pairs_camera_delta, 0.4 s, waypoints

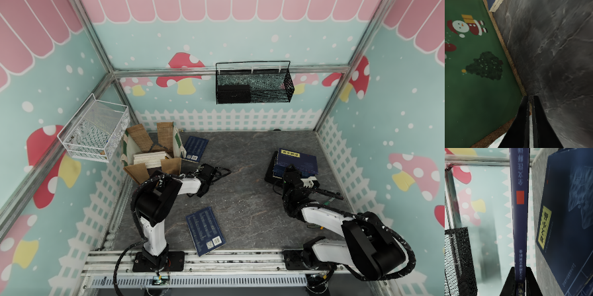R 323 90 869, 32 -57 76, -6 79 62, 9. L -187 165 982, -55 -5 83, 58 69 43, 2. Camera 890, 0 -64 -77

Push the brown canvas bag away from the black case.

R: position x=+7 y=+2 z=-4 rotation rx=+0.1 ry=+1.7 rz=+1.9 grip=-9 | L: position x=-7 y=+3 z=+0 rotation rx=+1.5 ry=-2.0 rz=-0.2 grip=-1
